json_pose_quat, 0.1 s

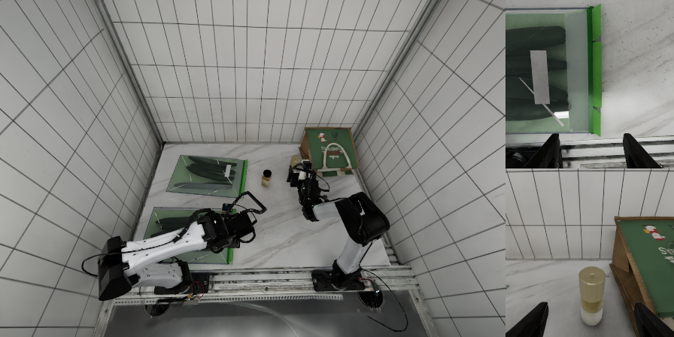R 453 -190 144, 100 1 -8, 1 -100 -1, 79. L 132 133 128, 31 -2 -95, -4 -100 0, 59. Camera -137 67 909, 61 -4 -79, -2 -100 3
{"right": {"position": [0.453, -0.190, 0.144], "rotation": [0.004, -0.735, 0.000, -0.678], "gripper": 0.079}, "left": {"position": [0.132, 0.133, 0.128], "rotation": [0.005, 0.987, -0.019, 0.157], "gripper": 0.059}}

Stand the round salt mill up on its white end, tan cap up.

{"right": {"position": [0.445, -0.191, 0.134], "rotation": [-0.001, -0.767, -0.005, -0.642], "gripper": 0.080}, "left": {"rotation": [0.005, 0.987, -0.019, 0.158], "gripper": 0.060}}
